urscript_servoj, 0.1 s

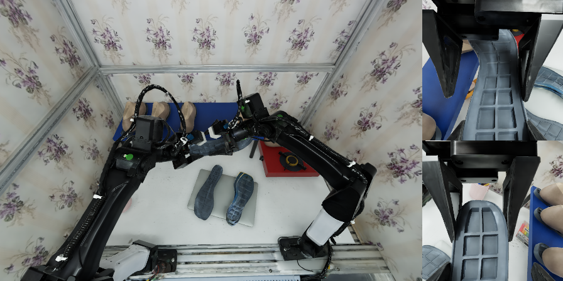R joints 33 102 105 -45 -48 -58, 297 56 332, -1 90 -44, 91 20 37, 75. L joints -20 71 77 -44 37 49, 277 98 329, 40 -77 -50, -91 -25 -35, 54. Camera -74 83 789, 64 -6 -76, -8 -100 1
servoj([0.5783, 1.7882, 1.8267, -0.7879, -0.8386, -1.0129]) # right
rq_move(53) # right
servoj([-0.3454, 1.2354, 1.3404, -0.7758, 0.6503, 0.8479]) # left
rq_move(110) # left

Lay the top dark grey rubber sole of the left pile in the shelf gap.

servoj([0.4824, 1.7596, 1.8963, -0.9977, -0.9053, -1.1188]) # right
rq_move(52) # right
servoj([-0.3424, 1.2298, 1.3359, -0.7474, 0.6568, 0.8518]) # left
rq_move(222) # left
